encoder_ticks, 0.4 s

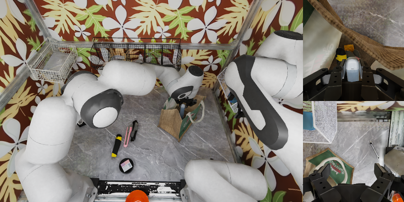R joints -7 -53 -10 -150 -9 99 33, 270 -411 381, 4 -2 -100, -100 0 -4, 85. L joints -43 36 -12 -90 18 131 -96, 457 -259 148, 16 -2 -99, -22 -97 -2, 25. Camera -114 -61 887, 63 0 -77, 2 -100 1
1969,1440,1929,343,1948,3178,2421,85,1558,2460,1916,1020,2256,3543,961,25

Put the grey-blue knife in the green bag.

1969,1440,1929,343,1948,3178,2421,85,1554,2476,1923,1013,2264,3568,953,0
